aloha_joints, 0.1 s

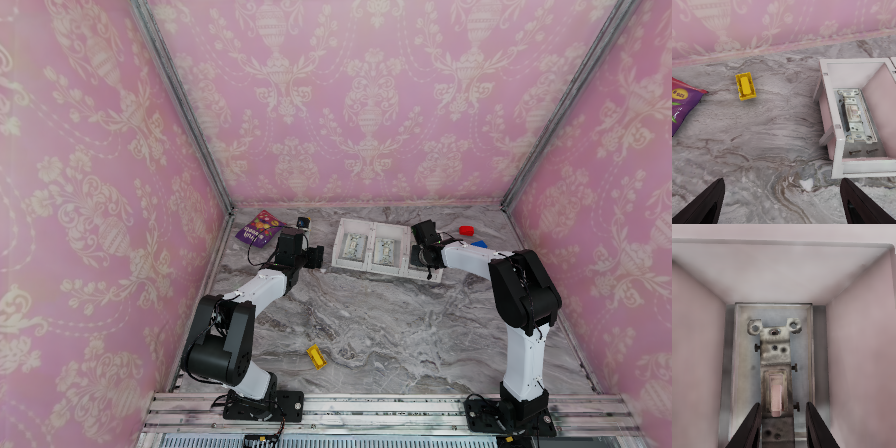R joints 23 118 77 -20 18 27, 459 -163 40, 53 -10 -84, -15 -99 3, 30. L joints -10 87 47 4 0 0, 418 228 140, 80 -14 -59, -18 -98 0, 80. Camera -134 88 897, 65 5 -76, 5 -100 -3
[-0.183, 1.511, 0.821, 0.068, -0.004, -0.007, 0.86, 0.408, 2.057, 1.340, -0.355, 0.314, 0.470, 0.32]

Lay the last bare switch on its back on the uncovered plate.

[-0.183, 1.511, 0.821, 0.068, -0.004, -0.007, 0.86, 0.461, 1.857, 1.261, -0.462, 0.339, 0.525, 0.43]
